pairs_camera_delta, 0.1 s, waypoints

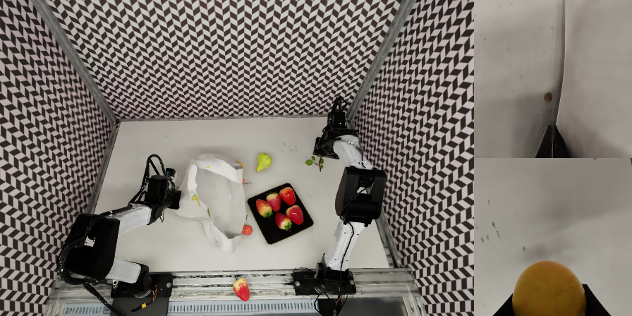R 353 -24 1050, 11 18 98, 97 20 -15, 52. L -250 144 1039, 13 -9 99, 98 14 -12, 2. Camera 978, -2 -54 -84

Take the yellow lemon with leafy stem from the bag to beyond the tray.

R: position x=+24 y=-4 z=+45 rotation rx=+1.2 ry=-2.3 rz=-3.2 grip=-41 | L: position x=+0 y=-1 z=+0 rotation rx=+0.0 ry=-0.1 rz=+0.1 grip=-2
